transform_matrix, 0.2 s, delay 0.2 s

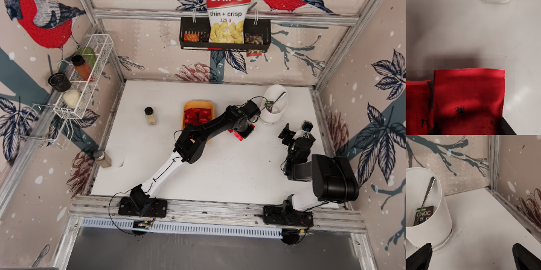R 362 -359 133, 94 -28 -17, -30 -95 -8, 85. L 408 -138 15, 26 -28 -92, -70 -72 2, 41. Camera -188 40 974, 51 3 -86, 6 -100 0
right matrix: 0.141 -0.300 0.944 0.362 -0.129 -0.950 -0.283 -0.359 0.982 -0.082 -0.172 0.133; gripper: 0.085
left matrix: 0.668 -0.698 0.256 0.408 -0.639 -0.715 -0.282 -0.138 0.381 0.025 -0.924 0.015; gripper: 0.041

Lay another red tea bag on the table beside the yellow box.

right matrix: 0.140 -0.300 0.944 0.362 -0.129 -0.950 -0.283 -0.359 0.982 -0.082 -0.172 0.133
left matrix: 0.649 -0.707 0.280 0.410 -0.639 -0.707 -0.304 -0.146 0.413 0.018 -0.910 0.014; gripper: 0.054
